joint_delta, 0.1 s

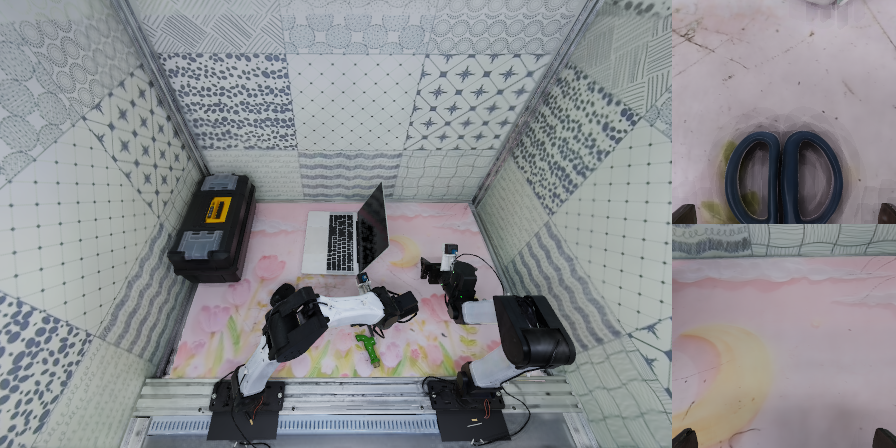R joints -1 91 22 47 -3 2, 393 -295 77, 92 5 -39, 3 -100 -5, 91. L joints -68 121 87 -52 -34 -83, 245 -36 34, 51 17 -84, 30 -95 -1, 91. Camera -105 61 907, 63 -1 -78, -1 -100 0

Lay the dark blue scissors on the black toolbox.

L514506480536490521500
